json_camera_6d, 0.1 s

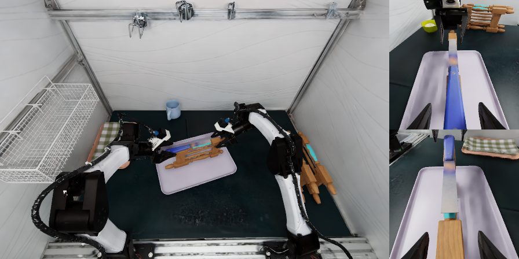R 102 55 828, -84 50 21, -29 -74 61, 59. L -100 85 755, 88 5 48, 29 74 -61, 58. Camera 795, 0 -64 -77
{"right": {"position": [0.102, 0.055, 0.828], "rotation": [-0.456, -0.452, -0.766, -0.289, -0.739, 0.608], "gripper": 0.059}, "left": {"position": [-0.100, 0.085, 0.755], "rotation": [0.386, -0.672, -0.632, 0.289, 0.739, -0.609], "gripper": 0.058}}

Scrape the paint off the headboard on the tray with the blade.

{"right": {"position": [0.102, 0.056, 0.825], "rotation": [-0.456, -0.457, -0.764, -0.296, -0.732, 0.614], "gripper": 0.058}, "left": {"position": [-0.102, 0.091, 0.762], "rotation": [0.400, -0.679, -0.615, 0.305, 0.732, -0.609], "gripper": 0.058}}
